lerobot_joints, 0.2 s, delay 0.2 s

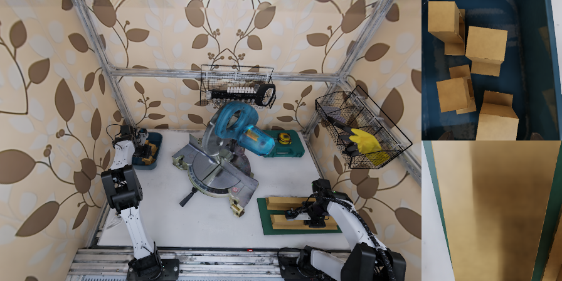R joints -13 68 41 -61 1 -102, 166 -346 61, 2 -2 -100, 100 -2 2, 30. L joints 18 126 109 -48 12 23, 513 430 96, 45 -8 -89, -15 -99 1, 57. Camera -92 96 909, 65 -2 -76, -1 -100 2
{"right_j1.pos": -13.4, "right_j2.pos": 68.0, "right_j3.pos": 40.6, "right_j4.pos": -61.2, "right_j5.pos": 1.0, "right_j6.pos": -102.1, "right_grip.pos": 31, "left_j1.pos": 17.8, "left_j2.pos": 126.3, "left_j3.pos": 108.6, "left_j4.pos": -47.9, "left_j5.pos": 12.5, "left_j6.pos": 23.4, "left_grip.pos": 60}

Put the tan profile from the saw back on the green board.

{"right_j1.pos": -13.9, "right_j2.pos": 70.8, "right_j3.pos": 37.1, "right_j4.pos": -56.2, "right_j5.pos": 0.6, "right_j6.pos": -103.1, "right_grip.pos": 17, "left_j1.pos": 19.4, "left_j2.pos": 115.5, "left_j3.pos": 108.9, "left_j4.pos": -58.4, "left_j5.pos": 13.3, "left_j6.pos": 24.9, "left_grip.pos": 61}
